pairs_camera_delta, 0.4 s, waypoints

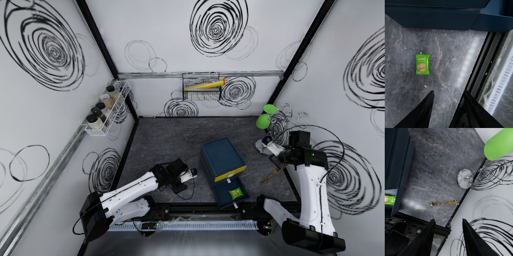R 429 150 693, 12 22 97, 76 -65 5, 50. L -53 317 759, 34 52 78, 37 69 -62, 55. Camera 893, 0 -65 -76

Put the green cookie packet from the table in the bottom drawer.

R: position x=+0 y=+0 z=+0 rotation rx=+0.1 ry=+0.0 rz=+0.0 grip=+1 | L: position x=-9 y=-50 z=+63 rotation rx=-1.4 ry=-0.9 rz=+3.7 grip=+1
